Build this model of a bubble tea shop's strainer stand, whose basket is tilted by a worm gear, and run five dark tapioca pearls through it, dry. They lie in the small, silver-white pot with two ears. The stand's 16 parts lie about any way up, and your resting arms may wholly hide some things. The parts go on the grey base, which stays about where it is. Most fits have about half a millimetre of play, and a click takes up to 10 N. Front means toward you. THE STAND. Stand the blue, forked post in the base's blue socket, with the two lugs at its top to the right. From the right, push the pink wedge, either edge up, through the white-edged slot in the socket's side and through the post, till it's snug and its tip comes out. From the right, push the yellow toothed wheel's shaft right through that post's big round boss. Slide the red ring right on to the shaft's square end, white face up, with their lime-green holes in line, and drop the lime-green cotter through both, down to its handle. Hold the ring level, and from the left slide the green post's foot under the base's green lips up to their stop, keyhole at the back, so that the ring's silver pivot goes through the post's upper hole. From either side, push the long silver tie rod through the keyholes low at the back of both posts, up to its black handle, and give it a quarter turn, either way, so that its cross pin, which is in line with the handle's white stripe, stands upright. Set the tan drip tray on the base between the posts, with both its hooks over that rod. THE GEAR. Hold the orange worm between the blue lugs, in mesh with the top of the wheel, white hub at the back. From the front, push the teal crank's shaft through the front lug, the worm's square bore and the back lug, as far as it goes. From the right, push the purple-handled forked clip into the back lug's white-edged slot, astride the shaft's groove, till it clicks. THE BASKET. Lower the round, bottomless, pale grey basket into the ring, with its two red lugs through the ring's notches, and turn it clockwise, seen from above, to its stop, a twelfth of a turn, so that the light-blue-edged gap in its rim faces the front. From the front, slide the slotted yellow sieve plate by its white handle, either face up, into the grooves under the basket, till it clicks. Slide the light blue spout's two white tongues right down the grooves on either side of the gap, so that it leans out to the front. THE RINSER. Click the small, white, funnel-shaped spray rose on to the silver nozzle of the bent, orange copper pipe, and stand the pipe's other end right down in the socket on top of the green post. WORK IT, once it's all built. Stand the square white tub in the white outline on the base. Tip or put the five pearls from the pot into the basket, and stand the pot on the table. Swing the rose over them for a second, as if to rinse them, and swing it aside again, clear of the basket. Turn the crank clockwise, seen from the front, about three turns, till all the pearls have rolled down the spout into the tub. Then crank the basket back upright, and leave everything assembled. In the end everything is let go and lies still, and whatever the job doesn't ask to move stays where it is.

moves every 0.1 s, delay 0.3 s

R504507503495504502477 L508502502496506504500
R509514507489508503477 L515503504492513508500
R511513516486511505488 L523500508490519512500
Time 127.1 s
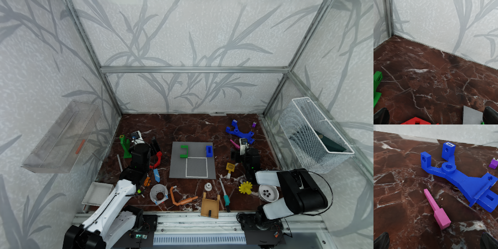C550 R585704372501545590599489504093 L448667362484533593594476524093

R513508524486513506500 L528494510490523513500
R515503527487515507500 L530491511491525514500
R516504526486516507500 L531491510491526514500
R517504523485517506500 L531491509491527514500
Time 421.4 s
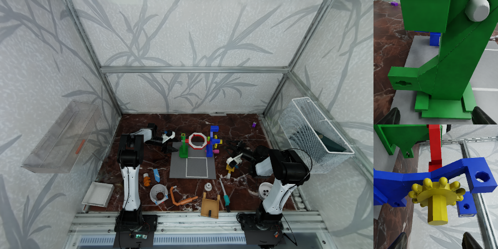C550 R560686369416500555505400507057 L487706379594535497501491400072

R517498515467511510500 L451501482475480518500
R517499511466511510500 L451504480475479518500
R517498508466511510500 L452503479476479517500
R517498503466511510500 L454503478477479517500
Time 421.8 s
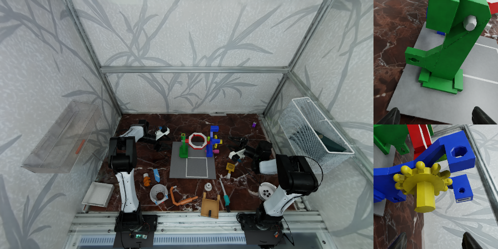C550 R563683373420506559513405527057 L476700377587549505517479404072

R516497499467511511500 L455503477477478516500
R515497494467512511500 L455503476478477516500
R514496490467512511500 L455504475478477515500
R514494486468512510500 L455504473479476515500
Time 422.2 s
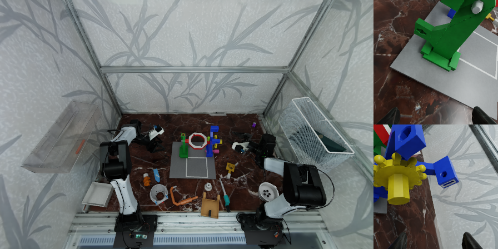C550 R567677376425515564524416549057 L466697372577563510538468413072

R514493483468512510500 L456505472480476514500
R512493478468512510500 L457505470480475514500
R511494474468512510500 L458505470481475514500
R510495469468513510500 L458505469481475514500
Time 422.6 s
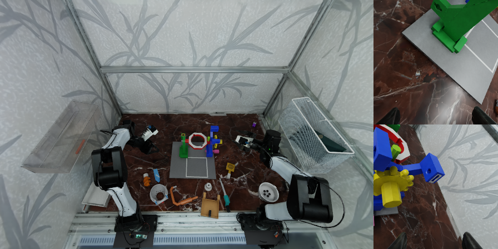C550 R571672374429525566537433565057 L456694366565574515559462428072

R509495465468513510500 L458506468482474514500
R508495460468513510500 L459507467482473513500
R507495457469513510500 L459508466483473513500
R506495454471513510500 L460508466484473513500
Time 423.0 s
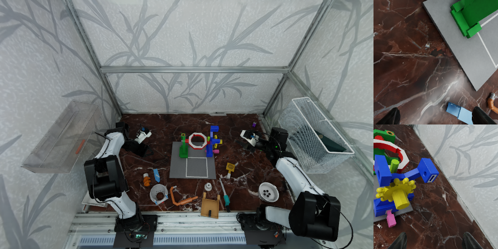C550 R573665368434535567550454573057 L447692359552583518577463448072

R504494452473513509500 L460509466485473513500
R503495450474513508500 L462510467486473513500
R502495449474512508500 L462510469487473512500
R502501459478510507500 L469510476489479510500
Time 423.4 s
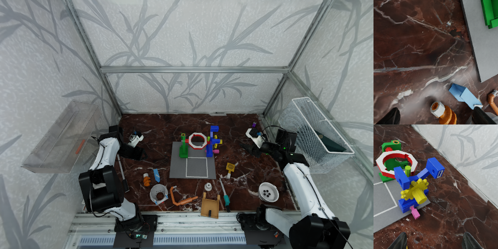C550 R575660358438543565560473575057 L440691351540590519589467468072

R500500467484507505500 L468511476490478510500
R498499472489505504500 L467512473490476511500
R499498480492503502500 L464514468491473512500
R500498487495502501500 L462515468491472513500
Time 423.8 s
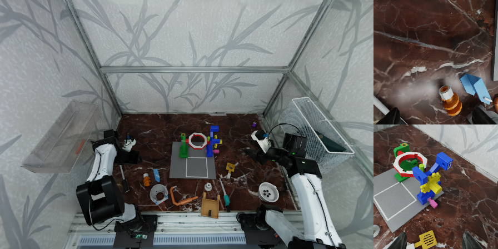C550 R576655344442551563570492571057 L432692343525595520597476493072

R501502493496501501500 L463517468492471514500
R501504495496501501500 L463519469492471514500
R501504496497500501500 L466523469493473513500
R501503496 L468523472494475512500
